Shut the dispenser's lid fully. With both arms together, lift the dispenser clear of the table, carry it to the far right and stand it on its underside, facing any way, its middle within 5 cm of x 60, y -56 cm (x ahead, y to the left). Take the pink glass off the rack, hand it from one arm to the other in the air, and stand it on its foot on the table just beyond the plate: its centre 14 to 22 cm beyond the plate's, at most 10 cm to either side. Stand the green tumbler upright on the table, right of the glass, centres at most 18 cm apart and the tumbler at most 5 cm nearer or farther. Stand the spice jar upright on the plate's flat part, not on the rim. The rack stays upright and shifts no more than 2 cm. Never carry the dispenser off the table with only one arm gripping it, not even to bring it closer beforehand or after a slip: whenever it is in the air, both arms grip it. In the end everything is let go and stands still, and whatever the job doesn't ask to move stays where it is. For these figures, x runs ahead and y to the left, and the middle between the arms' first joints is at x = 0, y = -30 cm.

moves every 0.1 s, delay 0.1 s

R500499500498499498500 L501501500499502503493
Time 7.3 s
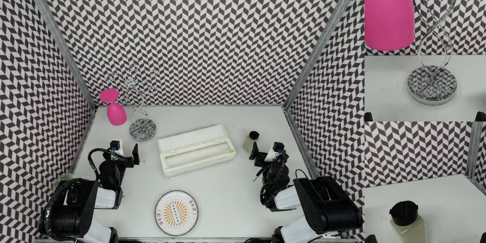C550 R589683370517507598598506482094 L436685373505512599600499495095

R501499501496498496500 L501502501497504506493
R501497502493495493500 L503503502494508511483
R502494503491493490500 L504501503493511516487
R501493505488490488500 L506498505493515519482
R499496505484488487500 L508501505492517520488
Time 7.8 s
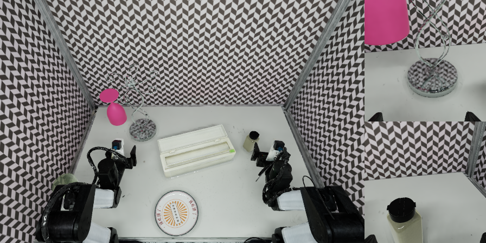C550 R590682370514513598599498486094 L436686374510519598599509489071

R498501504481486488495 L509507503489519520484
R497506502478485488495 L510509502488521519490
R496509500476484490500 L510508501488523518487
R495509499475483491500 L511508500489524517492
R494508498475482494500 L512508498489525514487
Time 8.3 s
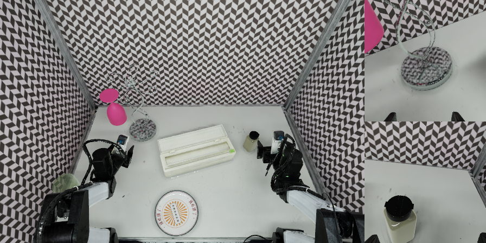C550 R592679373503532595599483503090 L437688376524536590590527466048

R493508497475482496500 L512508496488526512491
R492510496475482499500 L512508496488527509488
R491514496475482501500 L513510495487528507492
R490519497474482504500 L515515492486529504489
R488519497475482506500 L517516490486530501492
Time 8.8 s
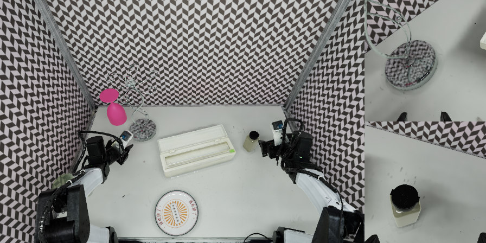C550 R592680375488556582596484525090 L439690377542551575573531439029

R484524505477483508500 L518515489487530497489
R480529512480484509500 L519514489488529494493
R483524508486488507500 L517509488491522493500
R487514501492492505500 L518508488492521491494
R490500497498495503500 L519507489492522488494
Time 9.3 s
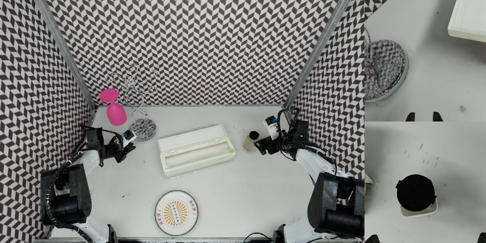C550 R589690379473572564592500540090 L443696376561559553553519417016

R493493500500496502500 L520508495492523485493
R494493501501497501500 L522509496491523482495
R494493501501497501500 L523509494493518483491
R495494501 L523506493495513485495
R497495501 L522503492497509487500
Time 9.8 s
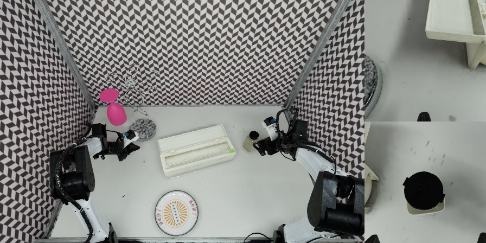C550 R588689379470572563591501542090 L448702377577554532536504407000

R499497500 L519500496498507489500
R500498500 L516499499499506491500
L513499501500505492500
L512499502500505492500
L513499502500504492500
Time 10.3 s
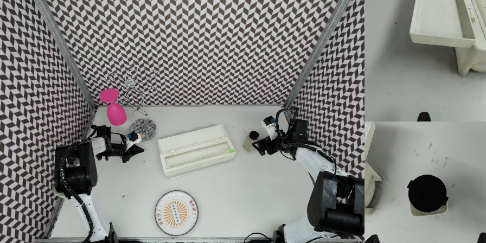C550 R587689379469572563590501543090 L452705377582551527532500405000

L512499502500504492500
L510497501500503493500
L507496501500503494500
L506495501500502494500
L506494501500502494500
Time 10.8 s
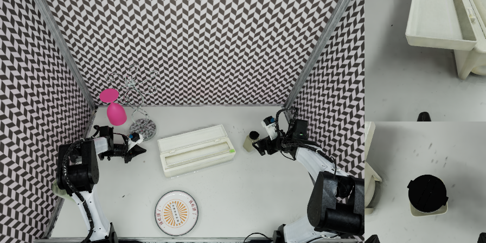C550 R587689379469572563590501543090 L454706377583549526530499405000

L506495499500502494500
L505495499500502495500
L505496499499502496500
L503497500500501497500
L502498499
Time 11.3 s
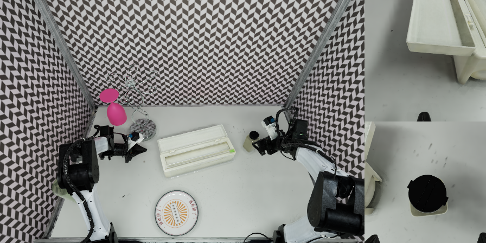C550 R587689379469571563590501543090 L455705378586545525528499404000

L501500498
L500501498
L500502498
L500502498
L499502498
L500502498
L500502498
L499502498
hold
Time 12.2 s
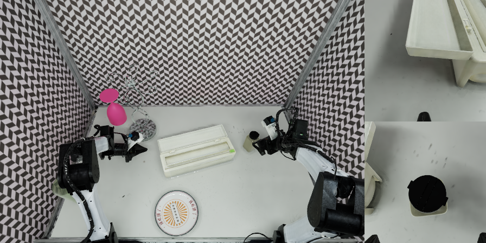C550 R587689379469571563590501543090 L456704377586544524528498404000

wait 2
R498507504500498500500
R497514508500496500500
R495523513499494500500
R492533517498492500500
R492527514499493501500
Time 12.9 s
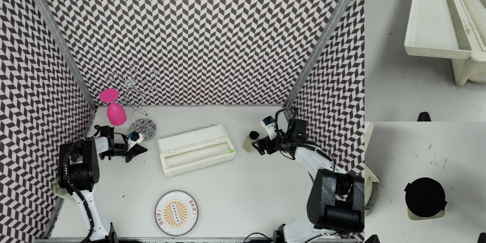C550 R587694381468572561589501546090 L456705377586544524528498404000

R491519516501494501500
R491512518503495500500
R492510516502495500500
R491512515501496501500
R493511515
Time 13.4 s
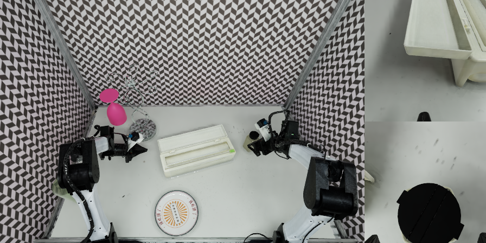C550 R585699384465572560587501550090 L456705377586544524528498404000

R493511515
R493511513
R493510512
R494510511
R494510512
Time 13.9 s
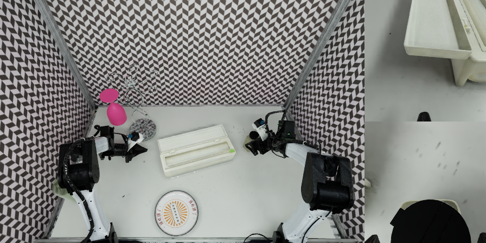C550 R583702387464571560586500552090 L456705377586544524528498404000

R494511511
R496510510
R497508508
R499506507
R499506506
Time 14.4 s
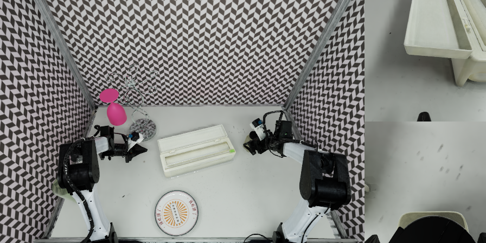C550 R582703389463571560585500552090 L456705377586545524528498404000

R499506506
R499507505
R499506504
R499504501
hold
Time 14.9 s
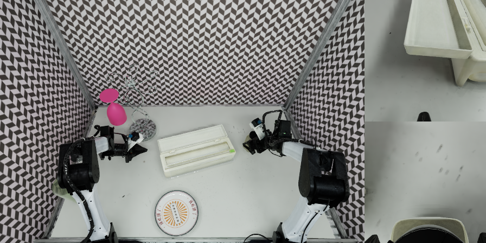C550 R581705390463571559586501552090 L456705377586545524528498404000

hold
hold
R500500500500500499495
R500500500500500499495
R500500500500500499490
R501500500500500500490
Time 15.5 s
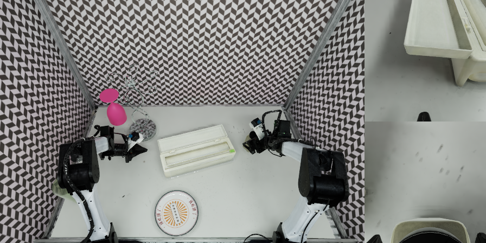C550 R581705390463571560586501552082 L456705377586545524528498404000

R501500500500500500490
R501500500500500500490
R501500500500500500490
R501500500500500500490
R501500500500500500490
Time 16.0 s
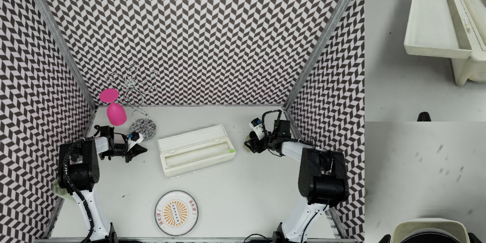C550 R581705390463571560586501552063 L456705377586545524528498404000

R501500500500500500490
R500500500500500500490
R500500500500500500490
R500500499500500500490
R500500499500500500490
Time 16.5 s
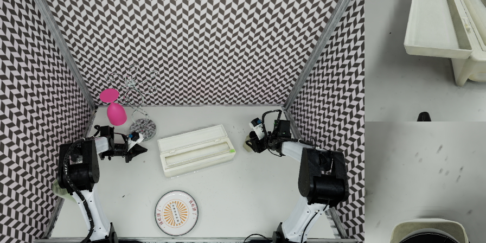C550 R581705390463571560586501552048 L456705377586545524528498404000

R500500499500500500495
R500500500500500500495
R500492499500500500495
R500482499500500500505
R500469499
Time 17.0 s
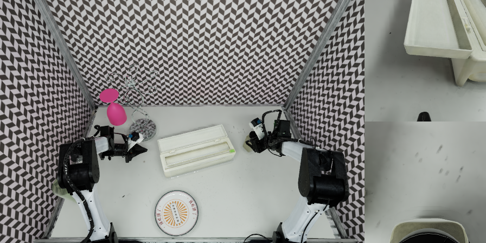C550 R581705390463572559586501552048 L456705377586545524528498404000

R499457500
R499458502
R499463503505500500500
R500473502505500500500
R500480501504500500500
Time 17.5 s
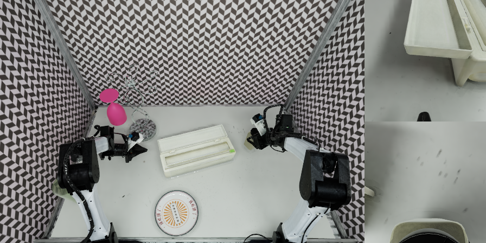C550 R581699390463574557586503551048 L456705377586545524528498404000

R500480502505500500500
R499479504506499500500
R499480505506499500500
R499484504505499500500
R499490503
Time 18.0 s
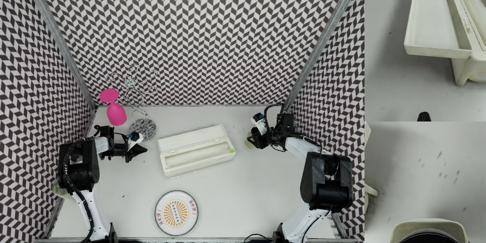C550 R581695390464572559586502551048 L456705377586545524528498404000

R499496502
hold
hold
hold
hold
hold
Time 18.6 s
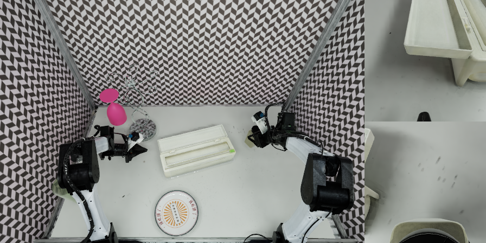C550 R581694390463572559586501552048 L456705377586545524528498404000

hold
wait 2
R499500492499501499500
R498498482
R496497468499502499500
R494499455498503499500
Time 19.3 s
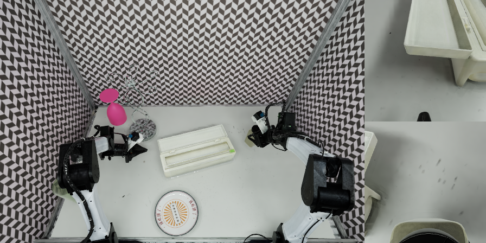C550 R580691388463570561586500552048 L456705377586545524528498404000

R492503451496504499500
R489507453496503499500
R487511453495503499500
R486515451494503499500
R491515464494503499500
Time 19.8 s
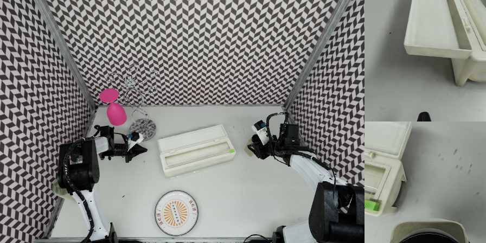C550 R575688371463569562585499552048 L456705377586545524528498404000

R488515466494502499500
R485516465494501499500
R479518457494500498500
R486517466494501499500
R484515471494500499500
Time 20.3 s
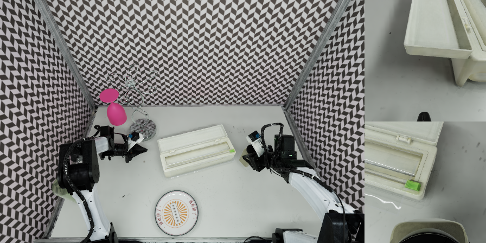C550 R566688359460569560582498557048 L456705377586545524528498404000

R480515472494498499500
R473515467494496499500
R479515471494497499500
R481515474494498498500
R479515474494497498500
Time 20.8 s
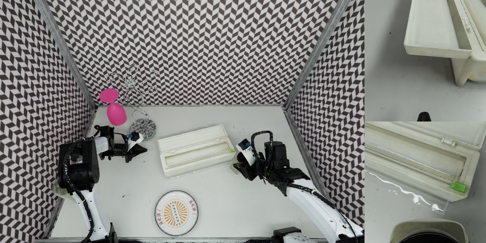C550 R555687351453568557576499565048 L456705377586545524528498404000

R472515470494495498500
R480515475494497498500
R481515478494497497500
R480516478494497497500
R473515475495495496500
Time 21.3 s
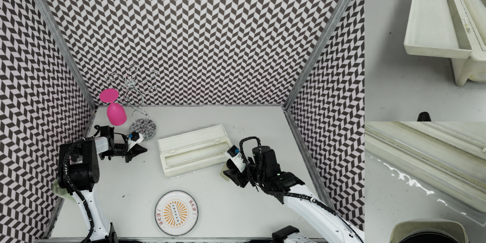C550 R541686342445568549567500574048 L456705377586545524528498404000

R481514480496497497500
R482512483496498496500
R479511485497498496500
R471509482497495496500
R478508488498497497500
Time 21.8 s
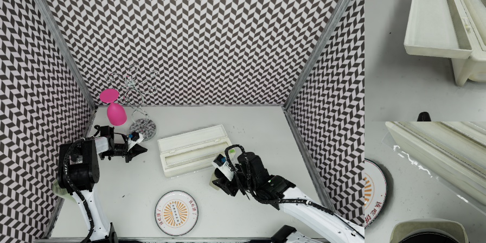C550 R528687332440570538555502583048 L456705377586545524528498404000

R478503492500498497500
R474500492501498498500
R466500488501496498500
R473501492
R475502493501500499500
